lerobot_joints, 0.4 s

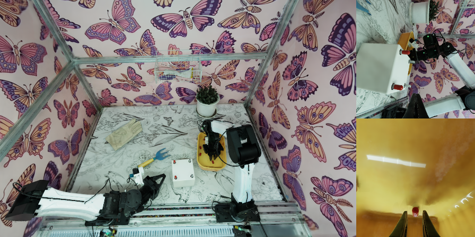R joints 14 117 77 -70 0 5, 278 -233 27, -32 -5 -95, 14 -99 0, 21. L joints -87 52 13 23 -43 -101, 126 37 171, 72 -66 -22, 15 -15 98, 0. Camera -134 -38 874, 65 0 -76, -2 -100 -2
{"right_j1.pos": 13.9, "right_j2.pos": 116.8, "right_j3.pos": 77.2, "right_j4.pos": -69.5, "right_j5.pos": -0.5, "right_j6.pos": 5.4, "right_grip.pos": 23, "left_j1.pos": -87.4, "left_j2.pos": 51.6, "left_j3.pos": 12.6, "left_j4.pos": 22.6, "left_j5.pos": -43.3, "left_j6.pos": -100.7, "left_grip.pos": 0}

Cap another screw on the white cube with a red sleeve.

{"right_j1.pos": 14.1, "right_j2.pos": 117.4, "right_j3.pos": 75.7, "right_j4.pos": -68.6, "right_j5.pos": -0.4, "right_j6.pos": 5.0, "right_grip.pos": 23, "left_j1.pos": -87.4, "left_j2.pos": 51.6, "left_j3.pos": 12.6, "left_j4.pos": 22.6, "left_j5.pos": -43.3, "left_j6.pos": -100.7, "left_grip.pos": 0}
